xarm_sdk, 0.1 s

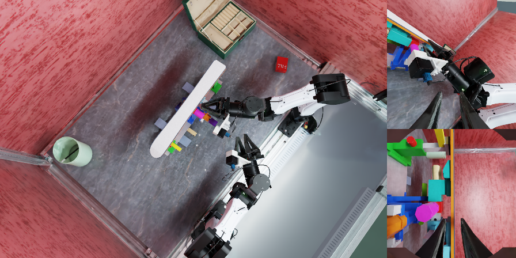R 316 -18 219, 83 56 0, -1 1 100, 24. L 130 -8 235, 81 -59 -1, -40 -57 71, 29. Camera 149 255 1323, 13 -16 -98, -77 -64 0
right.set_servo_cartesian([315.9, -18.0, 219.1, 90.0, 0.6, 124.1])
right.set_gripper_position(231)
left.set_servo_cartesian([129.8, -8.0, 234.7, 90.9, -44.5, 53.5])
left.set_gripper_position(275)

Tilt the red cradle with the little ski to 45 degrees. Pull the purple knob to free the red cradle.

right.set_gripper_position(227)
left.set_servo_cartesian([153.3, -14.9, 200.9, 96.8, -42.0, 58.5])
left.set_gripper_position(279)
